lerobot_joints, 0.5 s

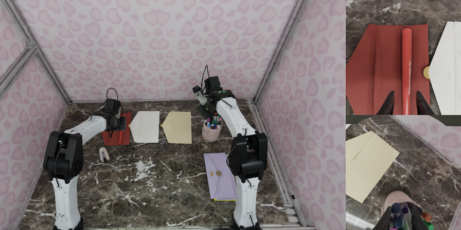R joints 8 120 112 -52 0 -26, 523 -226 172, 49 7 -87, 51 -83 22, 30. L joints -11 124 92 -27 -8 -12, 526 222 58, 51 3 -86, 6 -100 0, 31. Camera -106 -57 917, 63 -1 -78, -2 -100 0
{"right_j1.pos": 8.2, "right_j2.pos": 120.0, "right_j3.pos": 111.9, "right_j4.pos": -51.7, "right_j5.pos": 0.2, "right_j6.pos": -26.0, "right_grip.pos": 33, "left_j1.pos": -11.3, "left_j2.pos": 124.4, "left_j3.pos": 92.1, "left_j4.pos": -27.1, "left_j5.pos": -7.8, "left_j6.pos": -12.0, "left_grip.pos": 35}

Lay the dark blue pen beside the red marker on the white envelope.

{"right_j1.pos": 8.3, "right_j2.pos": 122.5, "right_j3.pos": 111.9, "right_j4.pos": -51.7, "right_j5.pos": 0.2, "right_j6.pos": -27.2, "right_grip.pos": 19, "left_j1.pos": -11.3, "left_j2.pos": 124.4, "left_j3.pos": 92.1, "left_j4.pos": -27.1, "left_j5.pos": -7.8, "left_j6.pos": -12.0, "left_grip.pos": 35}
